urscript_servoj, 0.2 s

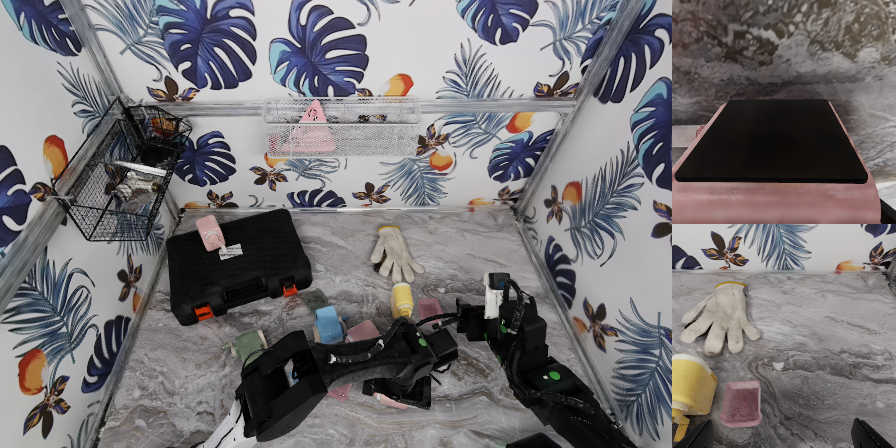R joints 16 45 27 -9 14 7, 298 -263 178, 89 0 -45, 0 -100 0, 80. L joints -69 125 96 -61 -1 -54, 159 -77 28, 1 2 -100, -24 -97 -2, 92. Camera -96 56 872, 67 -1 -74, -2 -100 0
servoj([0.2818, 0.7884, 0.4784, -0.1560, 0.2473, 0.1195]) # right
rq_move(35) # right
servoj([-1.1984, 2.1782, 1.6722, -1.0677, -0.0091, -0.9384]) # left
rq_move(1) # left

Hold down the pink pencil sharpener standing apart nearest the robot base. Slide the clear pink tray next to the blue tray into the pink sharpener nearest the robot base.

rq_move(34) # right
servoj([-1.1993, 2.1780, 1.6801, -1.0718, -0.0016, -0.9354]) # left
rq_move(0) # left
